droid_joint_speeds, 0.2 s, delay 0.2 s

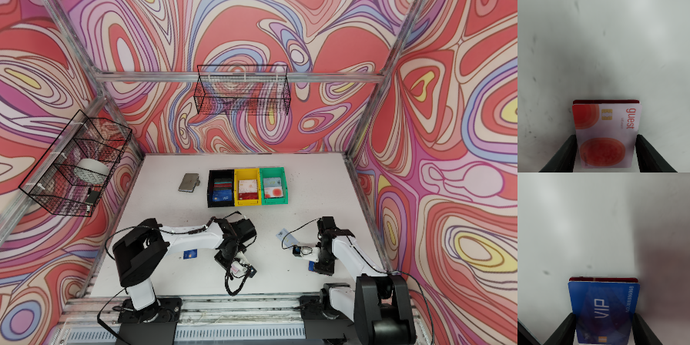R joints 1 67 27 -51 1 -73, 141 -301 17, 0 0 -100, 96 -28 0, 53. L joints -59 105 63 -47 0 73, 164 39 19, 0 0 -100, -76 65 0, 53. Camera -127 -58 908, 63 -1 -77, -1 -100 0

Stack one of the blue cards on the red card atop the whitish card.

[0.00, 0.01, 0.00, 0.00, 0.00, 0.00, 0.21, -0.01, -0.04, -0.05, 0.06, -0.01, 0.00, 0.21]
